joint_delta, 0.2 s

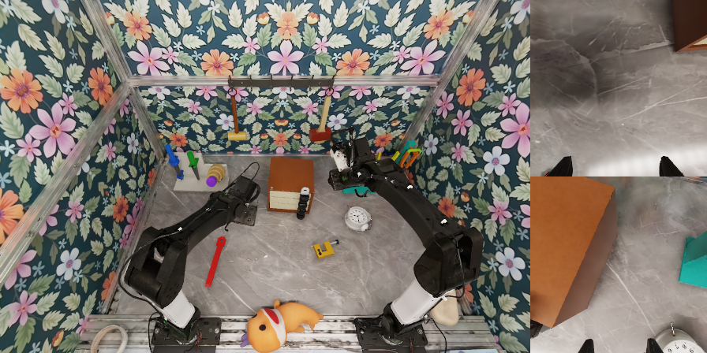R joints 18 97 90 -47 -1 2, 424 -173 212, 54 18 -82, 29 -96 -2, 33. L joints -27 94 66 -38 -6 -15, 348 149 98, 41 -7 -91, -19 -98 -1, 57. Camera -119 66 889, 64 1 -77, 0 -100 -1

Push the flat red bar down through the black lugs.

L539484502387556541501
